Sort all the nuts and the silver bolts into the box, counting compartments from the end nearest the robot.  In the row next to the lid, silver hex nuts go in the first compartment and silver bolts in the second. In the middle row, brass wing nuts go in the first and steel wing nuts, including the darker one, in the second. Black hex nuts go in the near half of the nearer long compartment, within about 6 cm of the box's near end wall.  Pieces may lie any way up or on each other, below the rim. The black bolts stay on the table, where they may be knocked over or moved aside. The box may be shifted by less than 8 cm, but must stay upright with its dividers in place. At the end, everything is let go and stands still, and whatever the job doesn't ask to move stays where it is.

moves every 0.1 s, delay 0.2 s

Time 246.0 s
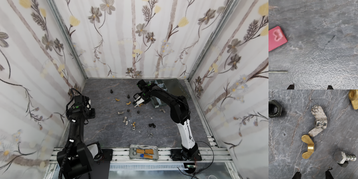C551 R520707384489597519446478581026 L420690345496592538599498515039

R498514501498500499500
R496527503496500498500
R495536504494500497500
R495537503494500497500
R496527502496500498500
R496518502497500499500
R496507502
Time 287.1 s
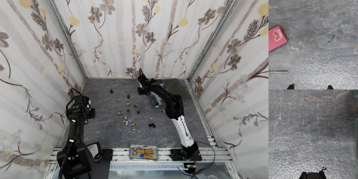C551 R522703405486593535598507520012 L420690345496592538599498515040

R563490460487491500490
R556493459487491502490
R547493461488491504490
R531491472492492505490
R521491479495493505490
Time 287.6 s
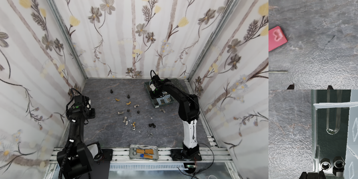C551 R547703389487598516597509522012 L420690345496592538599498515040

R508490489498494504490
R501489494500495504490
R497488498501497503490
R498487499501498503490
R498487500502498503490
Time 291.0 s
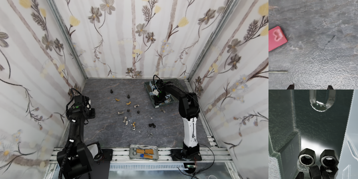C551 R554716382485599496595516526020 L420690345496592538599498515040

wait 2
R500486499504500501500
R500471500507500502500
R498455498511500503510
R496438497515500504510
R482446485512503503505
R468463472507506502500
R450488455500509499500
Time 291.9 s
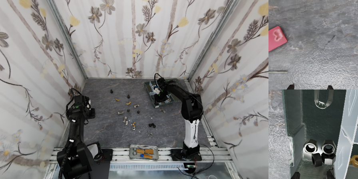C551 R554707382483598504595516527029 L420690345496592538599498515040

R439502446496512497500
R436505445498515496500
R438502448500518496500
R440500450503520497500
R440500452504521498500
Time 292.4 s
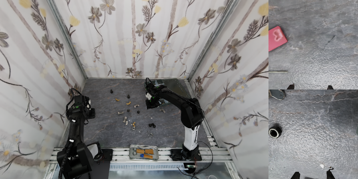C551 R531705362486599500597514522029 L420690345496592538599498515040

R443503455505521499500
R446506458505520499500
R458507472505518500500
R468505483505516500500
R482500497505513501500
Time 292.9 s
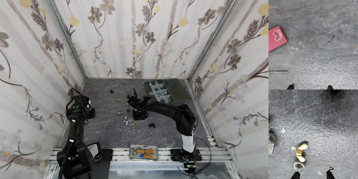C551 R507707340489599501599510508029 L420690345496592538599498515040

R490496505506510501500
R495496508506507501500
R496497507505504501500
R496497507505503501500
R496497506505502500500
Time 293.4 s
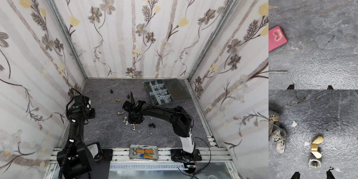C551 R501709336490599503599510498029 L420690345496592538599498515040

R497497505504502500500
R497497504
R498499501
hold
hold
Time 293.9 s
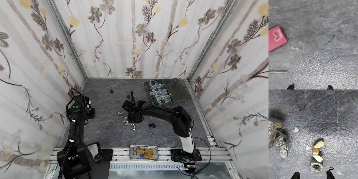C551 R501708338490599507599510495029 L420690345496592538599498515040

hold
hold
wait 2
R501513500498500497500
R501526500497499494500
R501534500496499492500
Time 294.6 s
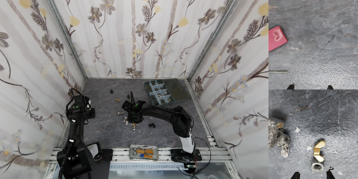C551 R500708338490599507599510496029 L420690345496592538599498515040

R501535500496499492500
R501526500497500494500
R500518501498500496500
R499509501
R500503501
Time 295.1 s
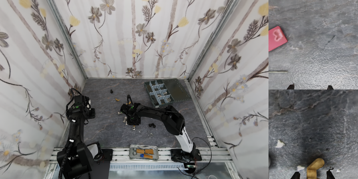C551 R501721337500600502600500495029 L420690345496592538599498515040

hold
hold
hold
R501499500500499499471
R501500500500499499471
R501500500500500500483
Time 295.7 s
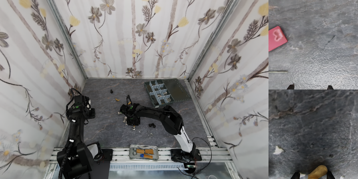C551 R501723337501600501600499495024 L420690345496592538599498515040

R501501499500500500483
R501501499499500500483
R502486499501500502490
R502472499503500505490
R508459505506494508490
R515447511508489511490
R532448530511474510490
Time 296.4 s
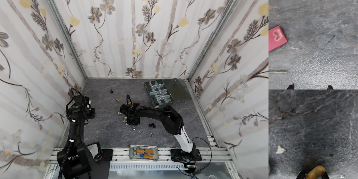C551 R501722338500600502600500496018 L420690345496592538599498515040

R548457546513461507490
R560468558517451503490
R563474559519444500490
R558475557522440497490
R554473557525437495490
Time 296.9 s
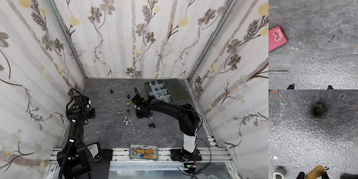C551 R522707353491599512594505535018 L420690345496592538599498515040

R554477557525437492490
R555481558526437488490
R554487557524438484490
R552491556523438481490
R548493553521441480490
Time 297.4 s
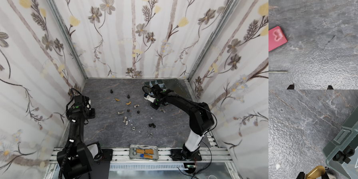C551 R546703373490596526556484582018 L420690345496592538599498515040

R544497551519444479490
R531500542515454483490
R519497534512463487490
R505492523510474494490
R498490516508484499490
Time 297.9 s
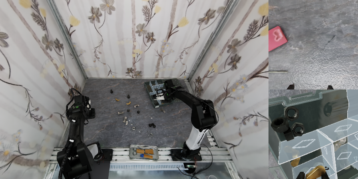C551 R567704389494593536494464593018 L420690345496592538599498515040

R496490511506491502490
R497492510505495503490
R498492509504497503490
R498492509504498503490
R498493507503499503490
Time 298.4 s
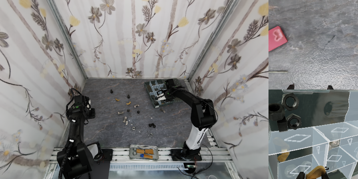C551 R568704392493592538475461589018 L420690345496592538599498515040

R498494505502500502490
R499496503
R499498501
hold
hold
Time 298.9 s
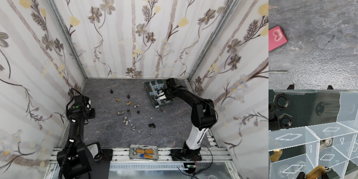C551 R567702394490591541475458587018 L420690345496592538599498515040

hold
R501512500497501500490
R502523501494502500490
R502534501492502499490
R501540500490502499490
R501534499492501499490
R500526500494501499490
R500513500497501500490
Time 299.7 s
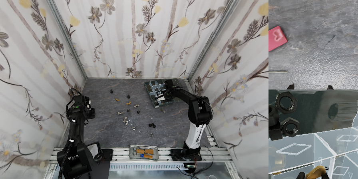C551 R568714394492594532475467591018 L420690345496592538599498515040

R500506500
R500502499499501500514
R500502499499501500508
R500503498498501500506
R501503498
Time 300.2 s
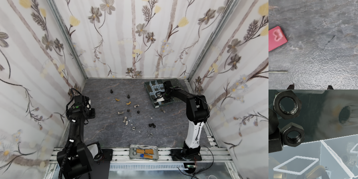C551 R568716395492595531475468591028 L420690345496592538599498515040

R501503497
R501504497
R501503497
R501503497
R501502498
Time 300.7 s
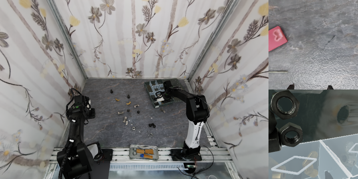C551 R568716395492595531476468592026 L420690345496592538599498515040

R500501498
hold
hold
hold
hold
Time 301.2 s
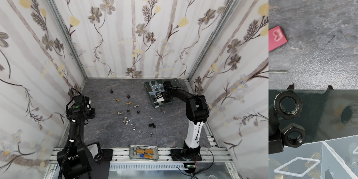C551 R568717394492595529476470592026 L420690345496592538599498515040

R500485500504500501500
R500470500508500501500
R499451500512500502505
R498434499516500503505
R485441494513499505500
R471457487508499506500
R448483475499498508500
R427497466492496510500
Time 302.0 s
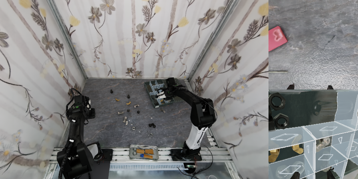C551 R566699395489590543478456587030 L420690345496592538599498515040

R416500462489496511500
R415500464488498511500
R416504467487500510500
R418510465485502509500
R419512464485502508500
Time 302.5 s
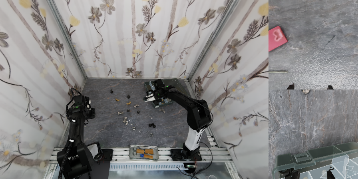C551 R533699383476592531475463590030 L420690345496592538599498515040

R420512463485503507500
R419510464486504507500
R419510464486504506500
R424510465487505506500
R429510466487505506500
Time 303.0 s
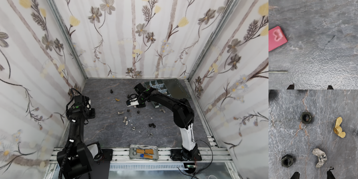C551 R502704372468593516477476594030 L420690345496592538599498515040

R448508472489505504500
R461505479492505504500
R480501487494504502500
R490499492497502502500
R495498496
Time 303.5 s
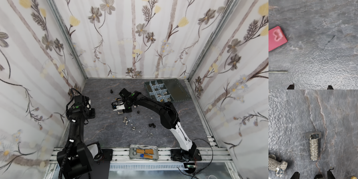C551 R478708363463593507482486597030 L420690345496592538599498515040

R497499496
R497499497
R497499496
R498499497
R498499497
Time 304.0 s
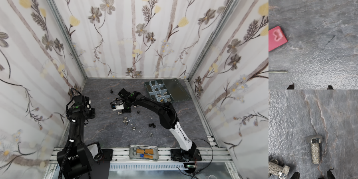C551 R477708362463593506484488598030 L420690345496592538599498515040

R498499498
R498499498
R498497499
R498497499
R499496500
